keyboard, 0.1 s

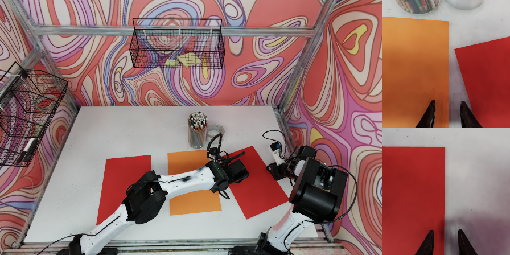R 366 868 485, -23 79 56, 93 1 37, 30. L 110 858 451, 0 79 61, 99 -9 11, 30. Camera 894, 1 77 64, 100 -1 0

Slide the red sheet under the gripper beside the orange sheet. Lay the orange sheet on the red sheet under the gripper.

R> f4 x1 L> f5
